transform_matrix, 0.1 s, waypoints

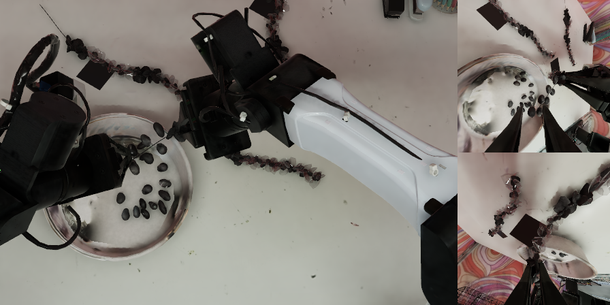R 317 -9 94, 16 46 -87, -91 -28 -32, 10. L 269 85 111, 45 -46 -76, 5 -84 54, 27. Camera 1 2 853, 34 -8 -94, -4 -100 7
right matrix: 0.392 -0.906 0.161 0.317 -0.841 -0.282 0.463 -0.009 -0.374 -0.317 -0.872 0.094; gripper: 0.010
left matrix: 0.893 0.046 0.448 0.269 0.276 -0.841 -0.465 0.085 0.355 0.539 -0.764 0.111; gripper: 0.027

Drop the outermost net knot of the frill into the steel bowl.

right matrix: 0.385 -0.909 0.158 0.317 -0.846 -0.279 0.455 -0.009 -0.370 -0.309 -0.876 0.094; gripper: 0.000
left matrix: 0.889 0.055 0.456 0.270 0.286 -0.843 -0.456 0.087 0.359 0.536 -0.764 0.111; gripper: 0.000
